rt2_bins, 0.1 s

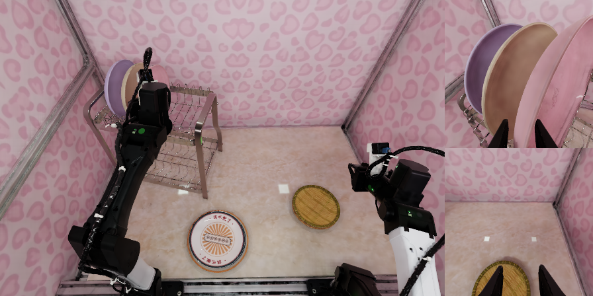R 298 -354 287, 90 1 -45, 1 -100 -1, 35. L 453 319 435, 82 53 -24, 46 -84 -28, 31. Camera -116 64 895, 64 0 -77, -1 -100 -1

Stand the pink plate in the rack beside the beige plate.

0 128 128 128 128 128 128 156 128 128 128 128 128 128 169
